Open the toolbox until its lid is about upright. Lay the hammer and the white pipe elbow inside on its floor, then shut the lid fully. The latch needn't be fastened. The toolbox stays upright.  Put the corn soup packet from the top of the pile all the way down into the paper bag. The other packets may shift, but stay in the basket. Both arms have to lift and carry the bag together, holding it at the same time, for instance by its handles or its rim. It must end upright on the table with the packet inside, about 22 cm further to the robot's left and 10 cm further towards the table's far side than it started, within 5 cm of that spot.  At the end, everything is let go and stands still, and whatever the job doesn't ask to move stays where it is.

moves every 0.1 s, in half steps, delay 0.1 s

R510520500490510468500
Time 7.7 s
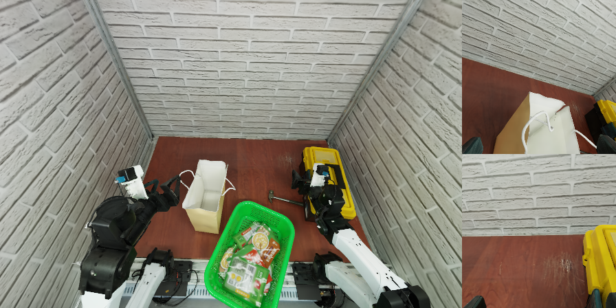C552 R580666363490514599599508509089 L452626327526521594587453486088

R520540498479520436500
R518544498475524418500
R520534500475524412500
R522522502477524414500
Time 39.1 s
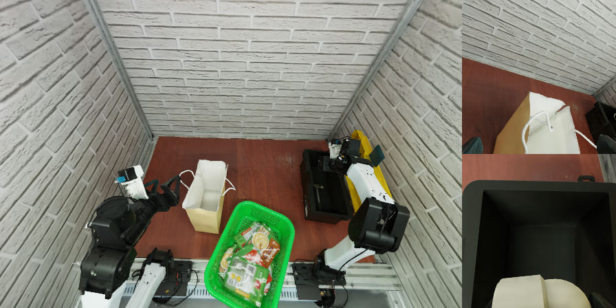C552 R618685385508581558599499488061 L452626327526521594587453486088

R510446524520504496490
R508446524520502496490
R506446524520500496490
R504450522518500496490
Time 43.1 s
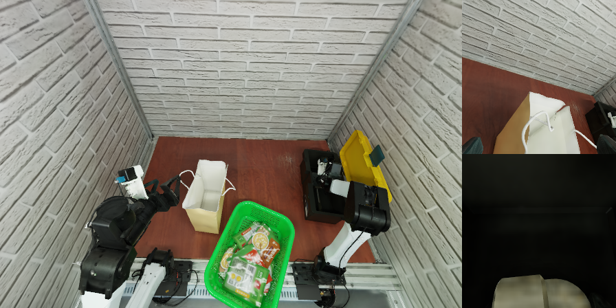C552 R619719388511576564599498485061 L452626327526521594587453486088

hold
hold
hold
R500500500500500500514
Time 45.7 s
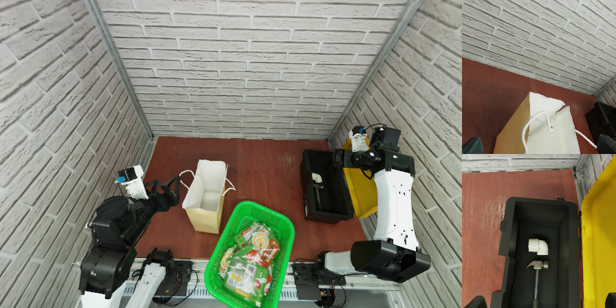C552 R617645363509574566600494493087 L452626327526521594587453486088

R539452364520478488500
R533464372530472484500
R543494368526490484500
R555512368520510488500
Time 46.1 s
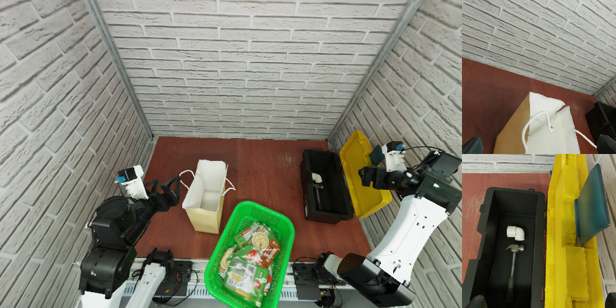C552 R630637340515566573599489490087 L452626327526521594587453486088

R529512418514504492500
R500504468510494496500
R476496504506482498500
R478496504504488500500
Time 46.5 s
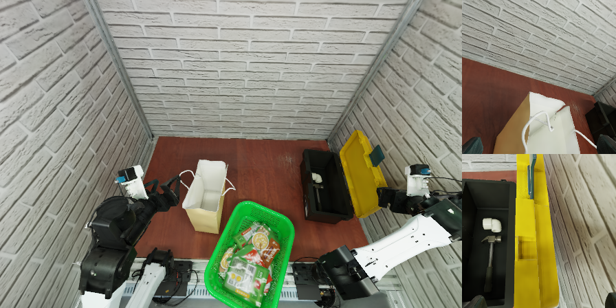C552 R638639326524561575597485481087 L452626327526521594587453486088

R482496502504492500500
R484498500504494502500
R486498500502494502500
R490500498
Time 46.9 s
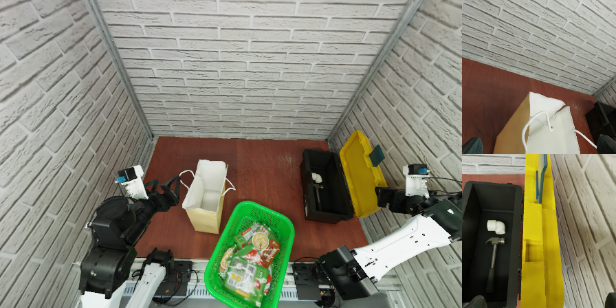C552 R636639326522560577598485484087 L452626327526521594587453486088

R494500498
hold
hold
hold
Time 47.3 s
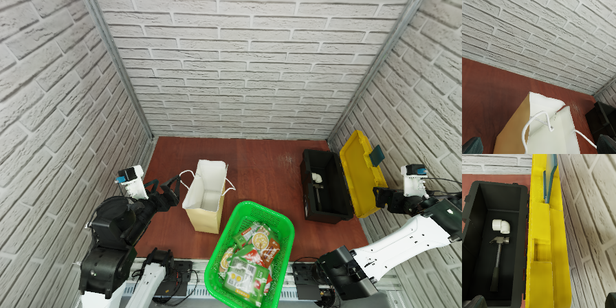C552 R635639326519560578598486486087 L452626327526521594587453486088

hold
R502498500
R504498500
R504498500
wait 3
R516510508502502500500
R528522514504502502500
R530536518
R528546520502504504500
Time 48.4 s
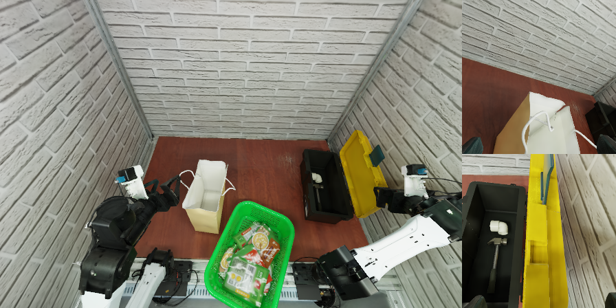C552 R636640327520559578598485486087 L452626327526521594587453486088

R522544520
R516538520
R512536518500502496494
R510534518500504494494
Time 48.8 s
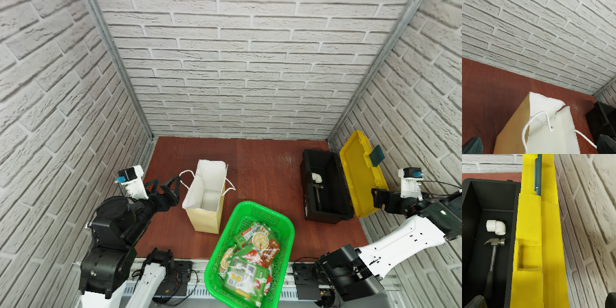C552 R639647329519559578598488485086 L452626327526521594587453486088

R510534516498504494500
R510536516498504496500
R500526512498506490494
R488518508498506484494
